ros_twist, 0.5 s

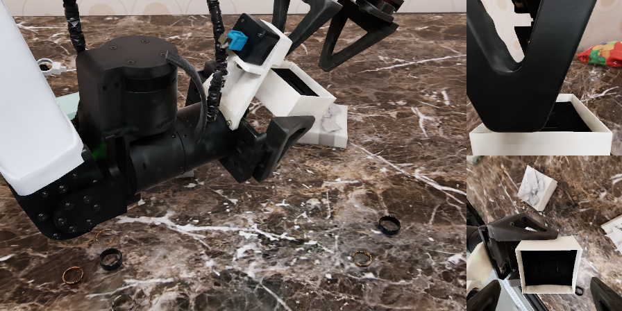R 283 -65 168, -14 50 -85, 60 -64 -48, 95. L 274 -41 112, 63 -76 -12, -77 -60 -22, 68. Camera -146 9 397, 76 0 -65, 0 -100 -1

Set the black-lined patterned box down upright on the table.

right_twist: {linear: {x: 0.001, y: 0.000, z: 0.000}, angular: {x: 0.00, y: 0.00, z: 0.00}}
right_gripper: {position: 0.095}
left_twist: {linear: {x: 0.000, y: 0.000, z: 0.000}, angular: {x: 0.00, y: 0.00, z: 0.00}}
left_gripper: {position: 0.065}
